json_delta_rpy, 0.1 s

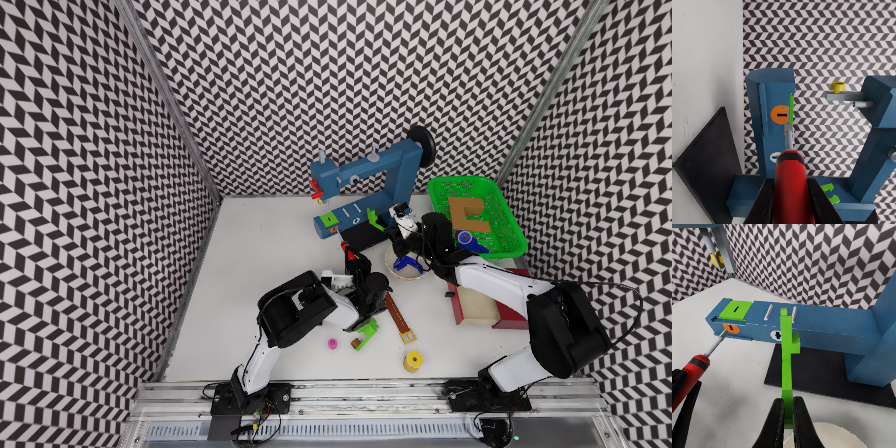R 406 -79 192, 71 56 -42, 62 -79 -1, 9. L 361 42 150, 94 35 -2, 2 2 100, 21. Camera -120 72 884, 63 1 -78, -1 -100 -2

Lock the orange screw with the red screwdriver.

{"right": {"grip": 0.00}, "left": {"position": {"x": -0.4, "y": 0.3, "z": 0.0}, "grip": 0.00}}
